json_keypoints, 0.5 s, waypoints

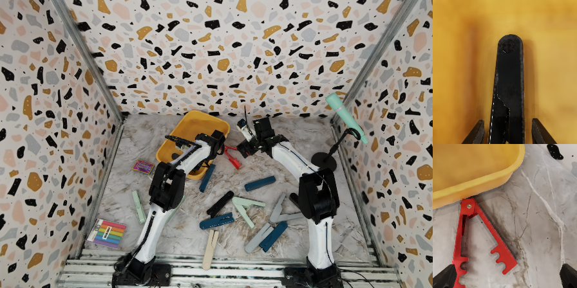R 526 -87 117, 55 33 -77, 64 -75 13, 94. L 460 176 57, 26 55 -79, 89 -45 -2, 40. Camera -90 33 986, 57 2 -82, 2 -100 -1
{"right": {"points": [460.4, -127.4, 208.7, 489.8, -44.5, 109.2, 563.0, -130.2, 124.5]}, "left": {"points": [428.4, 109.7, 152.6, 486.6, 162.1, 56.9, 433.1, 189.1, 57.9]}}

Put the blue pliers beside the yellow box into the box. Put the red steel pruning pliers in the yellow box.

{"right": {"points": [486.2, -86.6, 182.9, 474.8, -5.7, 78.2, 565.6, -74.2, 77.2]}, "left": {"points": [329.4, 119.3, 250.2, 395.0, 112.0, 143.3, 364.4, 179.8, 145.8]}}
